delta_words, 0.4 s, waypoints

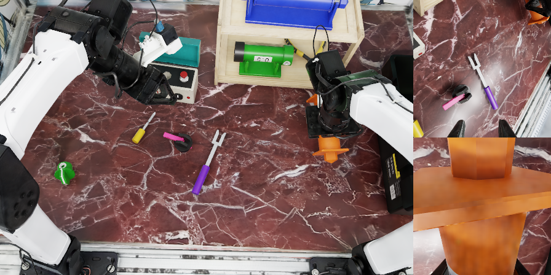R 283 747 354, 21 96 19, 98 -22 0, 46. L -76 624 366, 62 78 -4, 57 -49 -66, 33. Camera 822, 1 91 41, 100 -1 0

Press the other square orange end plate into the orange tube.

R right 17 down 45 near 40 tipnear 12 cw 3 tipright 3 close 46 L left 12 down 29 away 4 tipaway 12 cw 19 tipright 4 open 1
